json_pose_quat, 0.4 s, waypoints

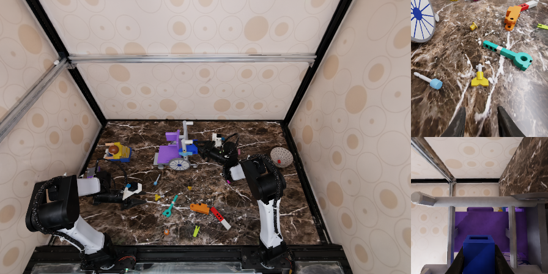R 449 -20 151, 50 86 0, 0 0 -100, 30. L 234 219 35, 16 -83 -53, -98 -18 0, 37. Camera -109 -58 888, 64 -1 -77, 0 -100 1
{"right": {"position": [0.449, -0.020, 0.151], "rotation": [0.683, -0.682, 0.186, -0.183], "gripper": 0.030}, "left": {"position": [0.234, 0.219, 0.035], "rotation": [0.308, 0.672, -0.560, 0.373], "gripper": 0.037}}

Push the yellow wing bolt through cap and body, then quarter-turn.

{"right": {"rotation": [0.683, -0.682, 0.187, -0.182], "gripper": 0.024}, "left": {"position": [0.238, 0.215, 0.038], "rotation": [0.319, 0.666, -0.550, 0.390]}}
